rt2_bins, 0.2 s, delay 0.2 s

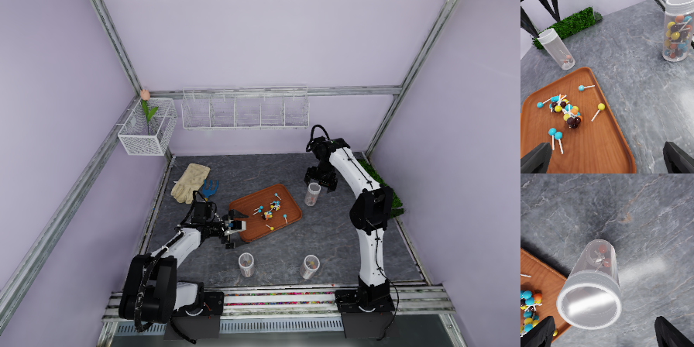R 413 -187 134, 1 1 -100, -41 -91 -1, 84. L 232 124 116, 16 -91 -39, -95 -3 -31, 93. Camera -130 74 894, 64 -1 -77, -2 -100 0

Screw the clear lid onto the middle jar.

0 123 127 132 128 129 128 24 128 128 128 128 128 128 0
